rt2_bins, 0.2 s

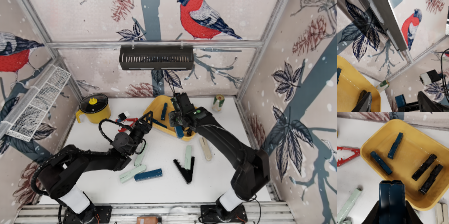R 377 -94 225, 61 23 -76, 25 -96 -9, 29. L 371 38 258, 88 -42 23, -41 -41 81, 60. Camera -128 -54 869, 65 -1 -76, -1 -100 0

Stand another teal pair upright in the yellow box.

0 151 144 150 136 115 141 203 128 128 128 128 128 128 88
